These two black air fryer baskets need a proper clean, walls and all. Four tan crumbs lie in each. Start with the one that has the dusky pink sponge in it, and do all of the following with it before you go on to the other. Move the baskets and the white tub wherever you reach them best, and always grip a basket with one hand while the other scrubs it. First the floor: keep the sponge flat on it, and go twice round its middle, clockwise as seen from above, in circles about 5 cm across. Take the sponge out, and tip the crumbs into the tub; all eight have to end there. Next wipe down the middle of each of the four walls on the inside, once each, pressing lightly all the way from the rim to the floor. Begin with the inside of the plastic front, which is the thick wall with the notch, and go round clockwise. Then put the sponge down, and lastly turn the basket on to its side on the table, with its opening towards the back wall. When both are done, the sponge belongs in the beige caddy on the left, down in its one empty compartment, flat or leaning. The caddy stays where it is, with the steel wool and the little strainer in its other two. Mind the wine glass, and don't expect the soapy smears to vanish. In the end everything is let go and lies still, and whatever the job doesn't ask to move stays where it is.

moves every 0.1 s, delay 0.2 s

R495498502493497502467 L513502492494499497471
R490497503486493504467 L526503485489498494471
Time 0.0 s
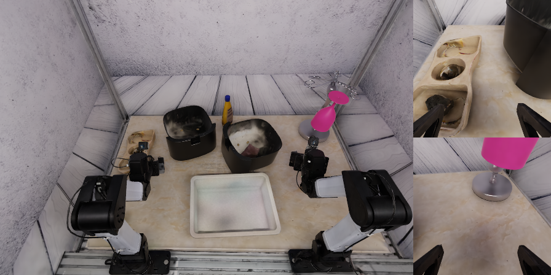C550 R605698394532544584595490469086 L433701392488547587599505510086

R490495504487493504482 L525501485490497494485
R487482508487492505500 L524492487492496493500
R484480508484492505500 L524489488492495493500
R481472512482491505500 L530485486492496492500
R486478506486493504500 L523486490495497494500
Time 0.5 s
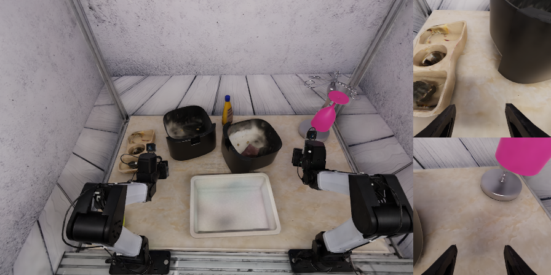C550 R601693398523555580597491479054 L445702386493559581600500508057

R485487502485493504500 L520489485494496494500
R481495500483493503500 L522491480492496495500
R477488508483492503500 L529486477491496494500
R482492507488493502500 L520485485494496495500
R482499505486493502500 L515487482493495495500
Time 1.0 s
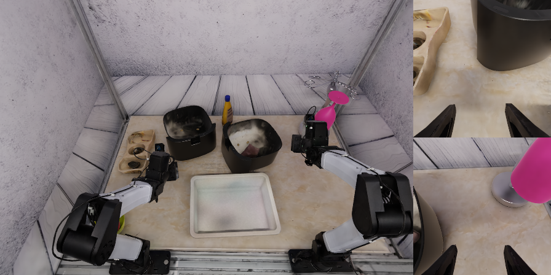C550 R597683404515565575599493486054 L457699381499566575600494506057

R481506504483493502500 L515491475491495496500
R476501511483491502500 L523488469490497496500
R475500512483490502500 L525486466491497496500
R476502509483489501500 L520488463490496496500
R477506507482489501500 L515492461489495497500
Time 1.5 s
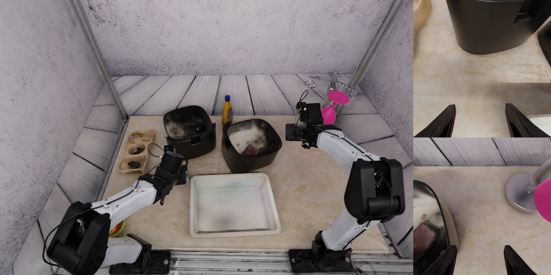C550 R590679412506575566600496495054 L468695371505573568599489505057

R478509503481488501500 L512494459489495499500
R479509501481487501500 L510494458489495500500
R480509500481487501500 L508494457489495500500
R481509497481486501500 L504493456489495501500
R481509494481486501500 L501492455489495502500
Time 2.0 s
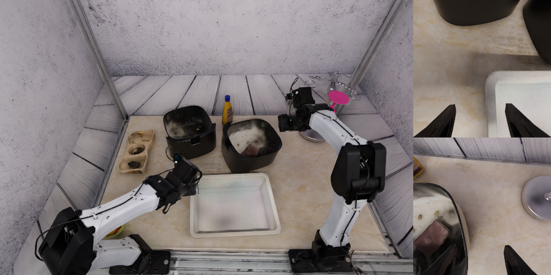C550 R583678419498584554600498507054 L478694356509582557599486504057

R482510491481486501500 L500492456489495502500
R486509488485489501500 L495493469492494502500
R484509491485488502500 L494493474494495502500
R483508495486487502500 L495492476495497502500
R482505501487487502500 L499489476496499502500
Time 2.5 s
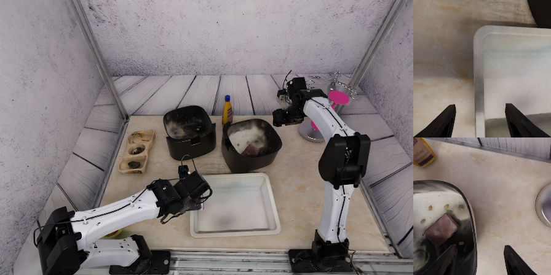C550 R577679422490592539598502521054 L482693339508589544599488506057

R486508494488490501500 L498489484498498501500
R490510486489493501500 L496490487498498501500
R493509483491495501500 L495492488498498501500
R495506487493496500500 L497491487
R495505490495497500500 L499491489498499500500
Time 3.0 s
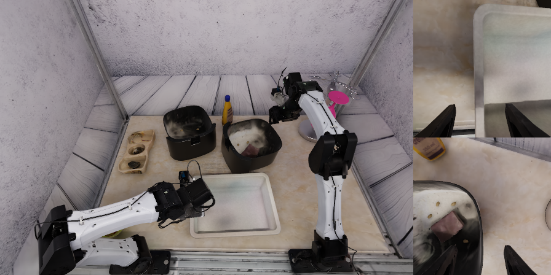C550 R574679425485594531595506529054 L483692332508591540599489505057

R495504492496497500500 L498491490
R496505494497498500500 L498491491498499500500
R497504496 L498492489
R499503498 L498492491
R500503499 L497493493
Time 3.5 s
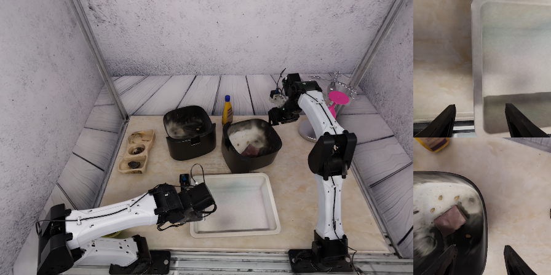C550 R573679423484595528595507531054 L484691329508592538599490504057

R500503500 L496493497
R500502500 L496493498
L497493498
L497493499
L498494499
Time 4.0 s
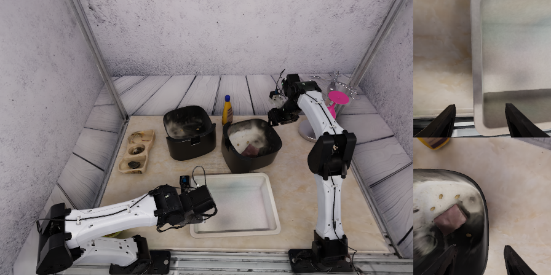C550 R573680422484595527595507531054 L484690327508592537599490504057

L498497500
L498499500
hold
hold
hold
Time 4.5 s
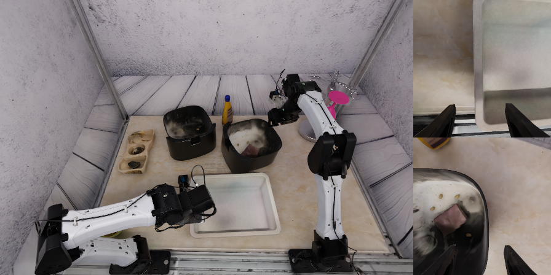C550 R573680422484595526595507531054 L483689326508592537599490505057

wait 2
R500511508503500501500 L507511504501500498500
R501523514506500501500 L514523506502500496500
R501530513505500501500 L513533507501500497500
R501520513507500501500 L508537506
R501506514509500502500 L506531505
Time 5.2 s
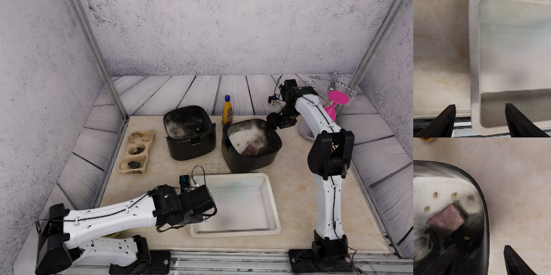C550 R572692422484596522595508531054 L486693327510592538599488505057

R501500512508500502500 L506524504
R502496509507500501500 L502520503500501499485
R502493507506500501500 L499518502499500501485
R502493505505500501500 L497517501499500502493
R503492503504500501500 L495517500
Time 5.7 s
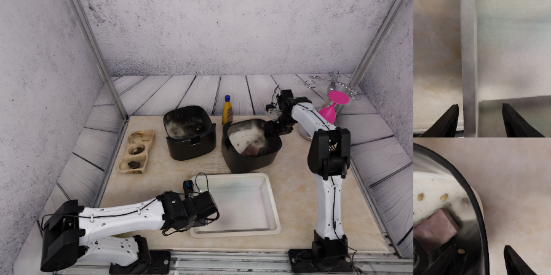C550 R572700423484596524595508531054 L487700328511592539599486505043

R503492503504500501500 L494517500
R503493502503500501500 L494516500498500503500
R502493502503500501500 L494515500498500503500
R502492503503500501500 L494514500498500503500
R502490503503500501500 L494513499499500503500
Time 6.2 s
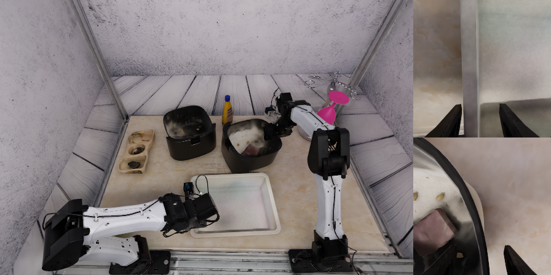C550 R572703423484596523595508531054 L487703328510592538599487505043

R503489503503500500500 L494511499
R503489503503500500500 L494510499
R503489503503500500500 L494510499
R503489503503500500500 L494510499
R502489502503500500500 L495508500
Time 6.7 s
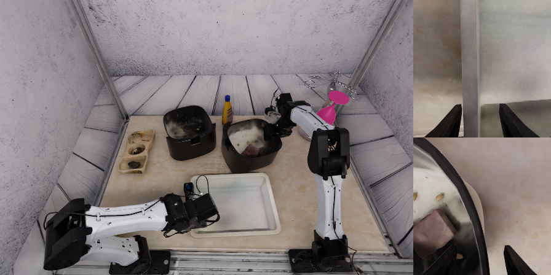C550 R572703423484596524595508532054 L487704328510592538599488505043

R502490502503500500500 L497504501
R501490502503500500500
R500492501
R500496500
hold
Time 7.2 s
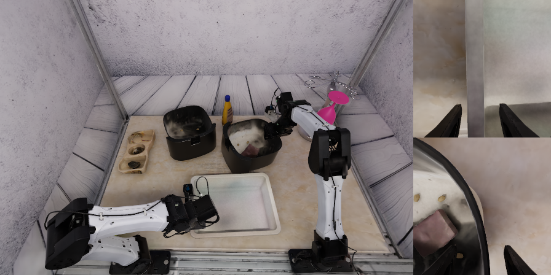C550 R572701424483595526594508532054 L486706328508592538599489505043

R501503499
R501503499
hold
hold
hold
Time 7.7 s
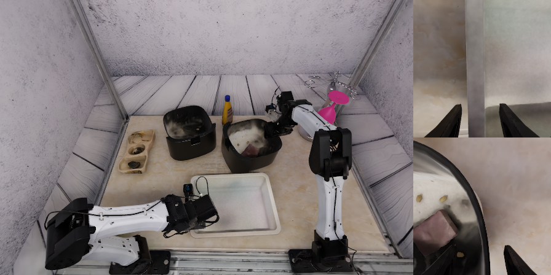C550 R572700424483595526594508532054 L486706328508592538599490505043

hold
R500501501500500500460 L500500499499500500477
R500501501500500500460 L500500499499500500477
R500501500500500500473 L500500499499500500488
R500501500500500500493
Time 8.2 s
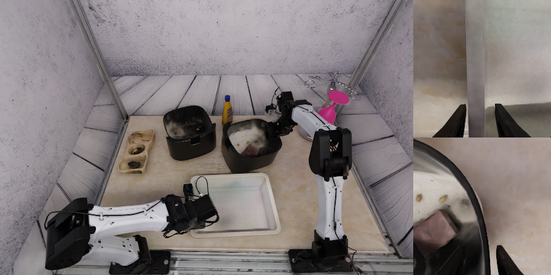C550 R572701423483595526594508532025 L485706328508592538599490505027

hold
hold
hold
hold
R499500499499500501494 L501500499500500500492
R499499499499500501494 L501500500500500500492
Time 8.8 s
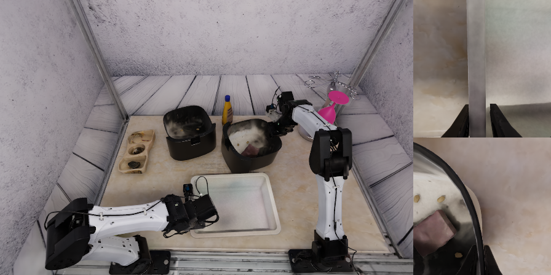C550 R573701424484595527595507532006 L485706328508592537599490505021

R499498500 L501499500500500499491
R500497500 L501499500500500499493
R500497500 L501498500500501499494
R500497500 L499498500500501500494
R497485498499501502498 L499498500
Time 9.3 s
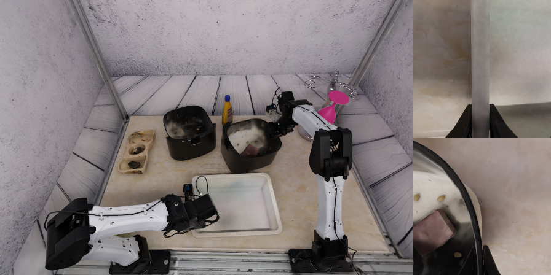C550 R573701424483595527594507533003 L486706328509592537599488506015

R495472496498501503498 L499498500
R494458495499501504498 L499498500
R492448494499501507498
R486444494500500511497
R486441491502501512497
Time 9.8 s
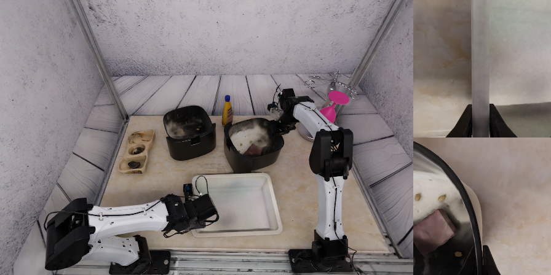C550 R575696422490596524595502532004 L486706328509592537599488506015

R489442486502502512497
R492444480501502511497
R491447483502502511497
R492445481505503511497
R494446480507503512497
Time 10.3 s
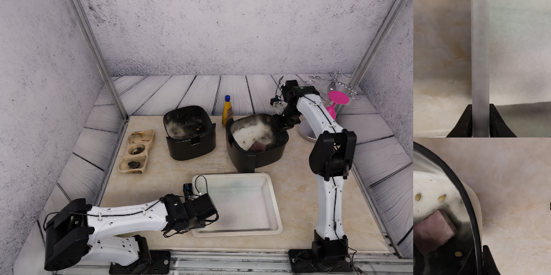C550 R577685418493598520595501531004 L486706328510592537599488505014

R495446477507504512497
R491452480506503512497 L498501499
R488458481505502513497 L498501500
R487464481504501513497 L497501500
R487467481503501512497 L497501500
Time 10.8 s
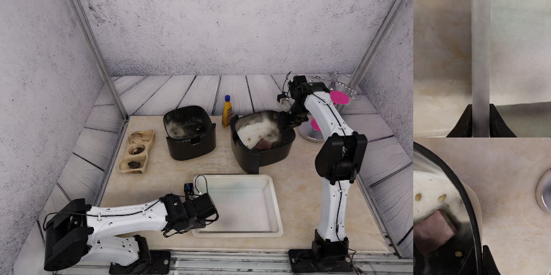C550 R582677415495597525596498527004 L487705328510592537599488503014

R486466481503500512497 L497501500
R486466480503500512497 L497501500
R486466480503500512497 L497501500
R487466483504500512497 L498501500
R486466488505500512497 L498501500
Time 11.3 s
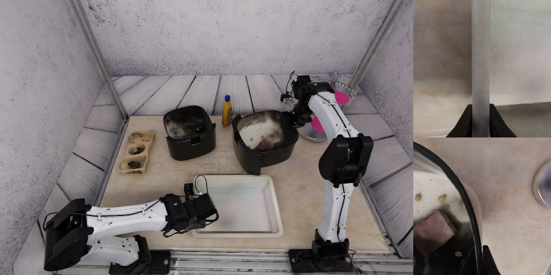C550 R583675411495597523597498526004 L487705328510592537599488503014

R485467494507500512497 L498501501
R484468496508500512497 L498501501
R483469497508500512497 L498501501
R483469497508500512497 L498501501
R483469499508500512497 L498501501
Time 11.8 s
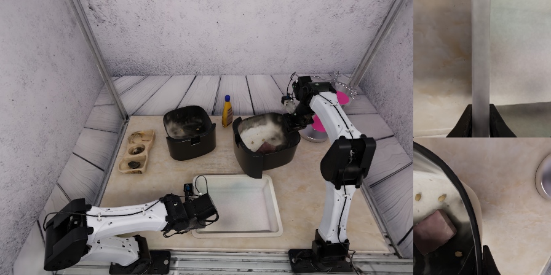C550 R583675407496598520597499526004 L486705328510592537599488504014

R484471499508500512497 L498501501
R484478500505500512497
R483488502503499511497
R485497503501499510497
R489500503500499507497
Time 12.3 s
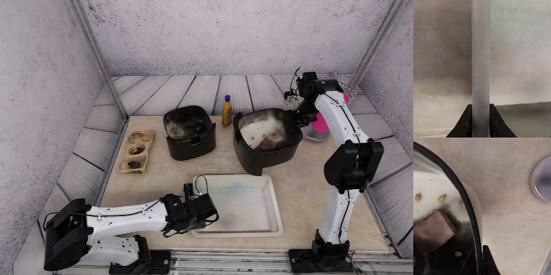C550 R582667406492596527597501525004 L486705328510592537599488504014

R492500504500499505497
R494500504501499504497
R496501504
R498503503
R500504502
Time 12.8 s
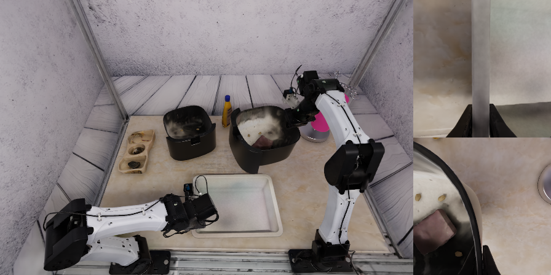C550 R579666406486595528596506526004 L486705328510592537599488504014

R501504502
R501504501
R501504501
R501504500
R500504500
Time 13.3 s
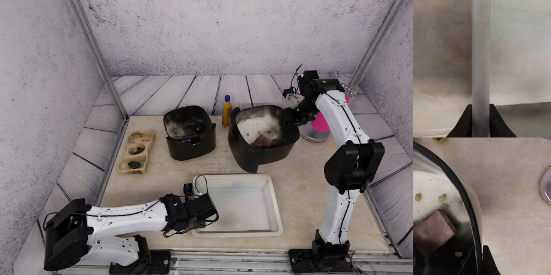C550 R579666407485595529596507526004 L486705328510592537599488504014

R500505499
R500504499
R500504499
R500504499
R500504499
R500504499
R500503500
R500502500
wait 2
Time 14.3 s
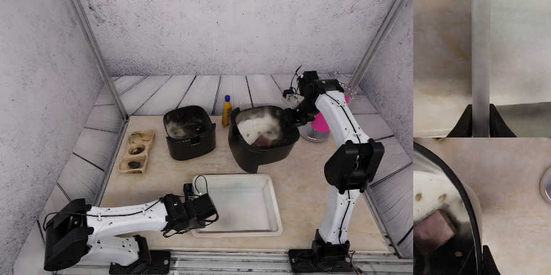C550 R579667407485595528596507526004 L486706328510592537599488505014

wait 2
R507497492 L508498510500501500490
R514495485502500501497 L517497520500503499490
R522494473 L525495532500503499490
R527485464504500500497 L532493537500503497490
R519475471507499500497 L528494527500504497490
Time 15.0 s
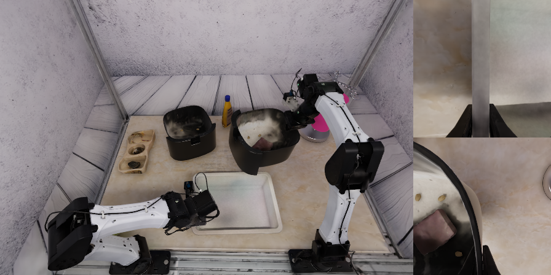C550 R581671405485596524597509524004 L487705332508592538599489506015

R515473471508498500497 L528495526499505496490
R516480469507498501497 L530496528499506496490
R511488472504497501497 L528497524499506496490
R513490468502497501497 L531498526499506496490
R515490468 L532498528498506496490
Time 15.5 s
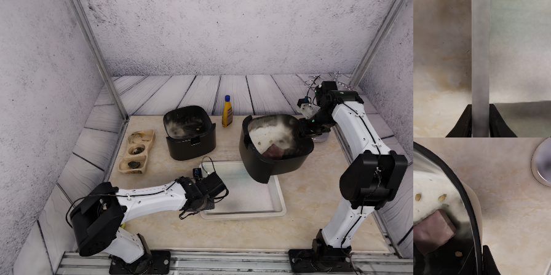C550 R592669392486595527597508522004 L494705346505592539599491507015

R511491472 L530498524498506496490
R511490469502498501497 L530499526498506495490
R510490467501499501497 L530499527498506496490
R506493471 L529499523498506496490
R505494468 L530500526498506496490
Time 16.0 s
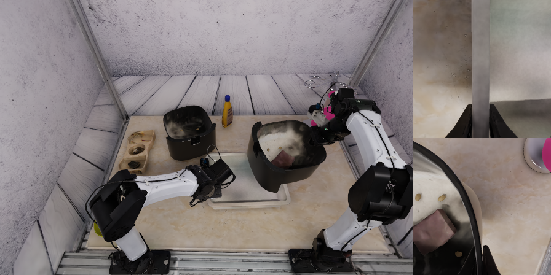C550 R598668384487595530598507521004 L501705357505592538599492506015

R505495465 L529500528497506496490
R503497469 L527500523497506496490
R501496468499499501497 L527501525497506496490
R499497467 L527502527497506497490
R497499471498500502497 L525502522497506497490
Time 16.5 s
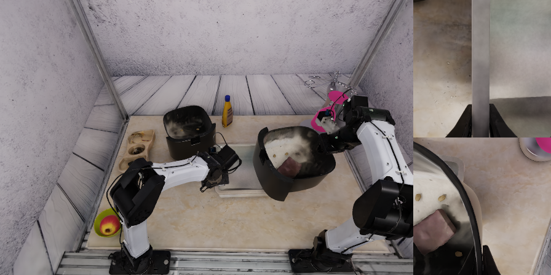C550 R603667375488594531598506520004 L507704369506592538599491506015

R495499471497500502497 L524504525497506497490
R493499471497501502497 L523504527497506498490
R493501474497501503497 L521504523497506498490
R489501473496502503497 L521505526497506498490
R484501474496503503497 L521505527496506498490
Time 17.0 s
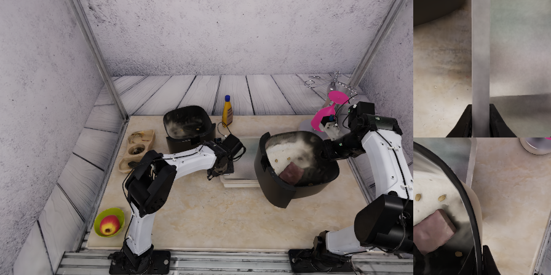C550 R602666369489594532598505519004 L513704381507592538599490505014

R485501478496503503497 L519505522497505498490
R480501478496504502497 L518507525496505498490
R478502480496504502497 L517506525496505498490
R481503482496505501497 L517506524496505499490
R485502484496504500497 L513508521497505498490
